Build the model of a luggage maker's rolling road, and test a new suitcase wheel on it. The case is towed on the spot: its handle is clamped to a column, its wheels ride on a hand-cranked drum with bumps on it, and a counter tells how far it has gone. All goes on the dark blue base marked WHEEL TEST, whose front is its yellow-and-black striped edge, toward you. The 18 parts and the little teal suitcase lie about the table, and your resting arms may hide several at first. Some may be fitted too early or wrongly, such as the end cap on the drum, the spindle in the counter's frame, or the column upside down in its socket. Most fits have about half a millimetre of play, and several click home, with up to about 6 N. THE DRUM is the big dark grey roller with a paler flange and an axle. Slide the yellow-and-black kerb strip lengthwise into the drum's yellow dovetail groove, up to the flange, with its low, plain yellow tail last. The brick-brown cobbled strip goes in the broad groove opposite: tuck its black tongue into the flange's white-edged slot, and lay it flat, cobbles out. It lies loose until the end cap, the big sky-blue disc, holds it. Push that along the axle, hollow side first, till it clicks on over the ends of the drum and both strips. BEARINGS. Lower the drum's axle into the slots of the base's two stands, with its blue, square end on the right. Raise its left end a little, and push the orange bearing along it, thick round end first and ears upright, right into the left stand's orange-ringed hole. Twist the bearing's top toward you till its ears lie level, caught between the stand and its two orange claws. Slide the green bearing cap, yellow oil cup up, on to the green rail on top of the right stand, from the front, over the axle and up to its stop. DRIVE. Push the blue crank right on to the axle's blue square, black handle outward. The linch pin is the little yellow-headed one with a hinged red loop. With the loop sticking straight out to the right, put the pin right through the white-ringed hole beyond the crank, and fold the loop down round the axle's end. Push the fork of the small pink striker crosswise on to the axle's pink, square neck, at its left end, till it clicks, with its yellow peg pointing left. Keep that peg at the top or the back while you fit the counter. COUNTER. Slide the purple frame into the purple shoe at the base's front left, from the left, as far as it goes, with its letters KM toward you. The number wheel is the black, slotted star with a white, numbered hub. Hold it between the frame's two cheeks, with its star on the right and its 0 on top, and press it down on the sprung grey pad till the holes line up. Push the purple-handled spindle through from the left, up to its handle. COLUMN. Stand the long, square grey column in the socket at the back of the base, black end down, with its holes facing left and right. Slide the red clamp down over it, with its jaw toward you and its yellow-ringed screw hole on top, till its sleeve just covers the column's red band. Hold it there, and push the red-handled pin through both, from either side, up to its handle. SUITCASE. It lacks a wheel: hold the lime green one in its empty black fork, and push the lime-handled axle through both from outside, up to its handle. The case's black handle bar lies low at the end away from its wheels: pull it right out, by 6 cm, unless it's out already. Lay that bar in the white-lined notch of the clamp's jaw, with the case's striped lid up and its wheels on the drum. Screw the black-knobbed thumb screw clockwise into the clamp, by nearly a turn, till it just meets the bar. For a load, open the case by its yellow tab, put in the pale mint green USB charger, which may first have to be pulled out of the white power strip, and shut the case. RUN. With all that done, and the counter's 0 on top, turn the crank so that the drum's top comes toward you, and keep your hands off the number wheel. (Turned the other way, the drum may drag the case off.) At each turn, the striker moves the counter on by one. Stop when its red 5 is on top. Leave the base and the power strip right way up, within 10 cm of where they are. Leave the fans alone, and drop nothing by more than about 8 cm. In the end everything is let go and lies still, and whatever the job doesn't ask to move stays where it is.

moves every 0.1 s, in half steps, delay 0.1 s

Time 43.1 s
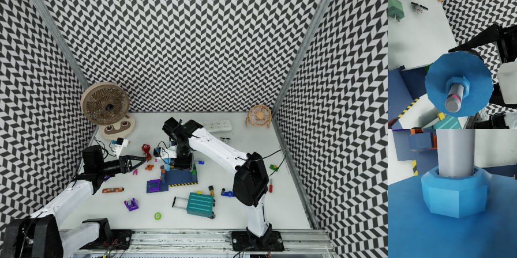C551 R484681345480598508494491599072 L449671341591519538533412465043

R483470495504496514490 L513484478513512494500
R491476497504498510490 L509484482514510496500
R498482500503500506490 L508486485512508496500
R500492500 L508488485512508498500
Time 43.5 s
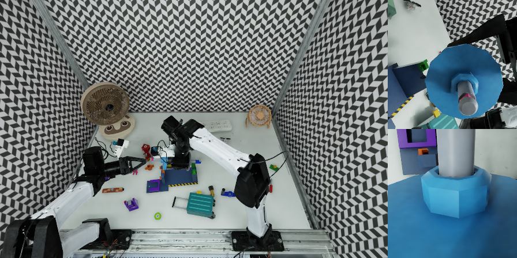C551 R481677344474596508493489599072 L450670340592516536530412463043

L508488487512508498500
L506490489510506498500
L503496493506504499500
L501498496
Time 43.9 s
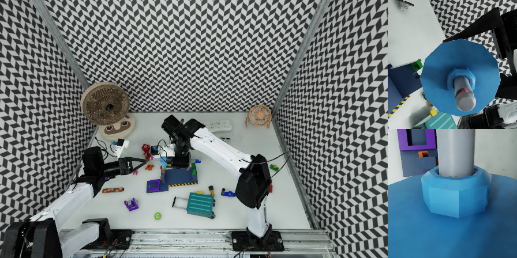C551 R481676344473596509493489599072 L450669338593514534528413459043

hold
hold
hold
hold
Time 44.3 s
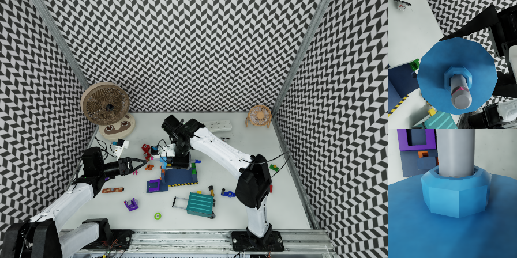C551 R481676344473596509493489599072 L451668338593513533527414458043

hold
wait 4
L519502507
L541504516500500502500
L552504522
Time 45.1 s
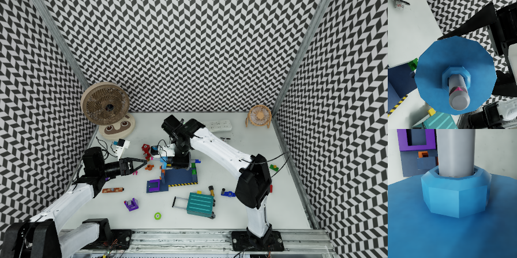C551 R481676344473596509493489599072 L453668337594513531527414457043

L545504531501494504500
L534502535503490504500
L526500534502488502500
L521496533502488500500
